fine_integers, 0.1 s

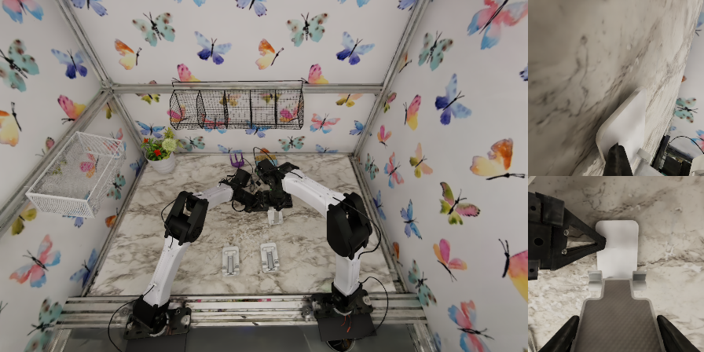R 337 -119 125, 18 -3 -98, 1 -100 3, 63. L 395 -90 19, -16 -79 -59, -9 -58 81, 0. Camera -127 -23 875, 64 -6 -77, -9 -100 0
33718,-11882,12483,31025,165,2773,6335,39521,-8953,1894,21928,-1946,-1257,0

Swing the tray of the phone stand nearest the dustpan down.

30760,-12324,11477,30969,374,-81,4670,39141,-7843,-851,22805,-1423,-1566,0
